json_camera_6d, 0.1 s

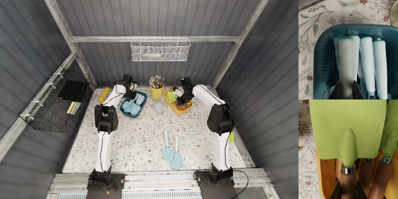R 241 34 892, -14 47 87, 85 -40 35, 23. L -139 -16 934, 14 30 94, 93 28 -23, 19. Camera 799, -1 -63 -78
{"right": {"position": [0.241, 0.034, 0.892], "rotation": [-0.514, -0.788, 0.339, 0.846, -0.402, 0.349], "gripper": 0.023}, "left": {"position": [-0.139, -0.016, 0.934], "rotation": [0.330, -0.912, 0.242, 0.934, 0.277, -0.227], "gripper": 0.019}}

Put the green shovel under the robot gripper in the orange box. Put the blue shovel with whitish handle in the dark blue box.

{"right": {"position": [0.242, 0.031, 0.900], "rotation": [-0.500, -0.806, 0.318, 0.856, -0.403, 0.326], "gripper": 0.000}, "left": {"position": [-0.136, -0.015, 0.943], "rotation": [0.332, -0.917, 0.220, 0.930, 0.279, -0.241], "gripper": 0.000}}
